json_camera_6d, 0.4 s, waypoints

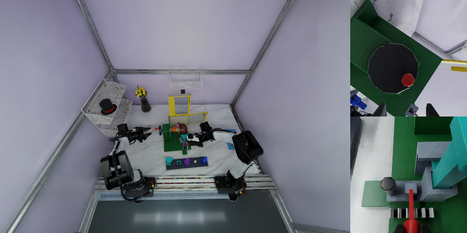R 122 218 903, -73 48 48, -9 -78 62, 14. L -190 108 838, 79 -22 58, -6 -96 -28, 37. Camera 892, 1 -62 -78
{"right": {"position": [0.122, 0.218, 0.903], "rotation": [-0.673, -0.414, -0.612, -0.090, -0.776, 0.624], "gripper": 0.014}, "left": {"position": [-0.190, 0.108, 0.838], "rotation": [-0.617, -0.189, 0.764, -0.057, -0.957, -0.283], "gripper": 0.037}}

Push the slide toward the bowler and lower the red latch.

{"right": {"position": [0.125, 0.226, 0.912], "rotation": [-0.498, -0.501, -0.708, -0.100, -0.778, 0.620], "gripper": 0.007}, "left": {"position": [-0.189, 0.108, 0.838], "rotation": [-0.616, -0.188, 0.765, -0.057, -0.958, -0.282], "gripper": 0.038}}
